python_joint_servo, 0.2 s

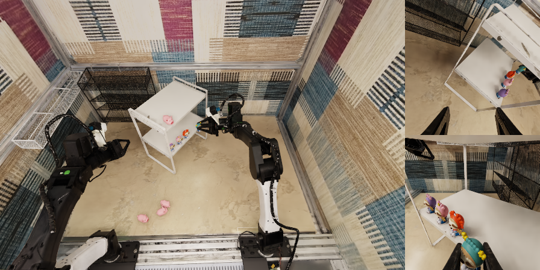R joints 10 129 100 2 -78 -28, 494 -56 211, 2 100 -9, 100 -2 0, 26. L joints 0 58 60 -31 20 -21, 330 254 299, 81 -32 -48, -7 -88 47, 52. Camera -117 -60 898, 63 -1 -78, -3 -100 -1
right.servo_j([0.176, 2.256, 1.746, 0.037, -1.363, -0.480])
right.gripper.move(0.026)
left.servo_j([0.008, 1.015, 1.039, -0.544, 0.342, -0.364])
left.gripper.move(0.052)

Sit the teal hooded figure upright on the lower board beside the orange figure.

right.servo_j([0.209, 2.269, 1.736, 0.160, -1.308, -0.375])
right.gripper.move(0.019)
left.gripper.move(0.053)
